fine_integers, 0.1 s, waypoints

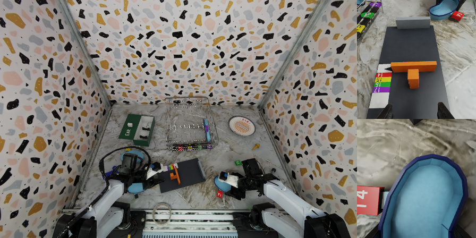R 147 -204 17, 14 46 -87, 95 -32 -1, 68. L 174 144 89, 21 -83 -51, -97 -25 1, 46. Camera -110 67 870, 64 -1 -77, 1 -100 2
14651,-20413,1708,-22566,-16215,-5736,6783,17441,14374,8868,18281,-14064,10280,4592

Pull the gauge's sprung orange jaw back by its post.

15565,-18510,6124,-21732,-16983,-5139,5540,17415,14373,8840,18381,-14005,10283,4688
